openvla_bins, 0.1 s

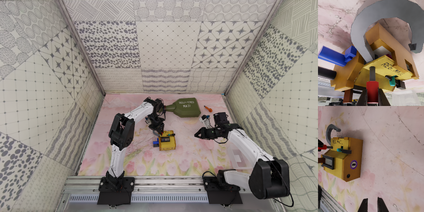R 244 188 824, -60 30 74, 80 24 55, 14. L 15 179 874, 36 80 48, 65 -58 49, 14. Camera 882, 0 -63 -77

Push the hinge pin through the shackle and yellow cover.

128 128 128 128 128 128 35 128 129 130 128 128 128 0
